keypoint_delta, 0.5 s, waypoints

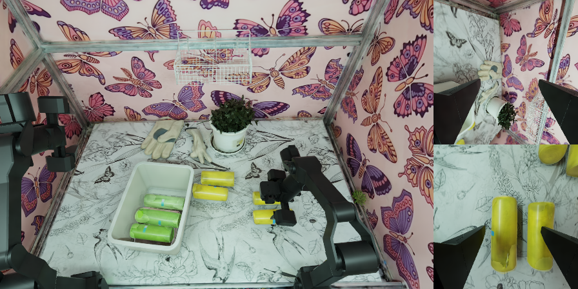R 174 799 384, -31 95 -1, -2 0 100, 80. L -400 508 472, 0 62 78, 2 -78 62, 86. Camera 883, -1 77 63, 100 1 0

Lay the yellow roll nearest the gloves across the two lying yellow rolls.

R493495508500500501500500501 L500500500501500500500500500
